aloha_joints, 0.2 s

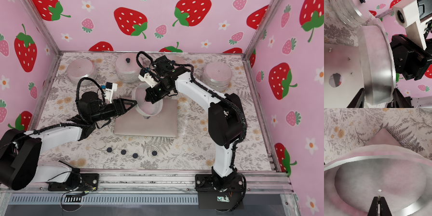R joints 34 109 90 -47 -25 -4, 336 5 139, 7 57 -82, 69 -62 -37, 5. L joints -24 77 27 32 36 -54, 293 67 164, 46 -85 -24, -27 -39 88, 41. Camera -144 -49 891, 50 -1 -87, 0 -100 2
[-0.425, 1.351, 0.479, 0.558, 0.629, -0.936, 0.45, 0.600, 1.905, 1.579, -0.823, -0.443, -0.063, 0.06]

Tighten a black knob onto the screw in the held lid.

[-0.424, 1.346, 0.480, 0.553, 0.626, -0.931, 0.33, 0.600, 1.905, 1.579, -0.823, -0.443, -0.063, 0.04]
